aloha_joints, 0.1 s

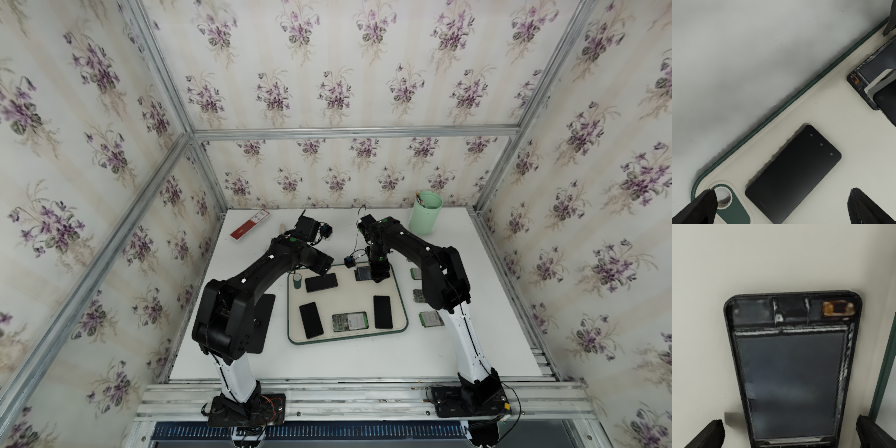R joints 26 137 115 -68 0 -68, 414 -95 30, 2 0 -100, 100 8 2, 78. L joints -24 104 80 -38 6 10, 400 108 126, 40 -28 -87, -58 -82 0, 78. Camera -123 60 899, 67 -2 -75, -4 -100 -1
[-0.415, 1.809, 1.394, -0.655, 0.097, 0.174, 0.86, 0.461, 2.394, 2.015, -1.184, 0.005, -1.182, 0.86]

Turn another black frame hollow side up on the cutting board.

[-0.415, 1.808, 1.390, -0.651, 0.099, 0.174, 0.86, 0.465, 2.415, 2.028, -1.206, 0.003, -1.186, 0.86]
